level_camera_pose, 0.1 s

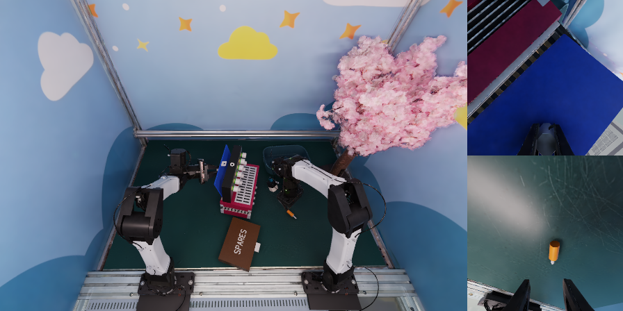R 254 830 417, 15 97 -18, 74 1 68, 35. L -54 718 529, 95 18 25, -5 -70 71, 16. Camera 903, 1 76 65, 100 -1 0
R564707354515597482574501568035 L487679382595518525495430571016

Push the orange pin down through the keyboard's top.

R568709354523594474576500566034 L486683382596518523495434575000
